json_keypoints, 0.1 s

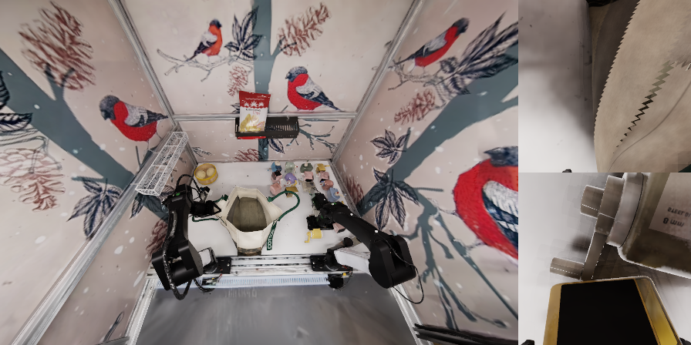R 169 -265 56, 3 0 -100, 0 -100 0, 81. L 221 280 175, 25 -54 -81, -6 -84 54, 34. Camera -120 59 884, 65 -1 -76, -2 -100 0
{"right": {"points": [165.4, -265.5, 175.5, 169.0, -215.0, 55.5, 169.4, -315.8, 55.5]}, "left": {"points": [191.1, 344.4, 271.6, 219.7, 257.4, 189.5, 222.9, 303.0, 160.2]}}

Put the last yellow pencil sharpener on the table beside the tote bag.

{"right": {"points": [165.4, -265.4, 183.6, 168.9, -214.1, 63.6, 169.3, -316.9, 63.7]}, "left": {"points": [189.2, 345.1, 273.6, 217.9, 258.4, 190.9, 220.8, 305.2, 161.4]}}
